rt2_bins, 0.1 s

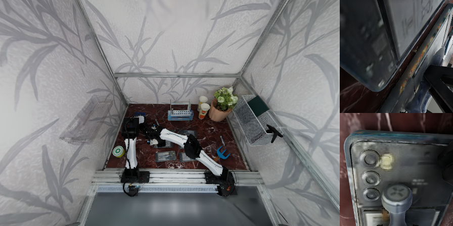R 257 121 25, 13 -8 -99, 99 12 12, 25. L 287 189 21, -47 -69 -55, -16 -54 82, 4. Camera -111 53 895, 63 1 -77, 1 -100 0

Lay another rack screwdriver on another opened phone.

0 129 129 137 129 127 128 188 128 128 128 128 128 128 245
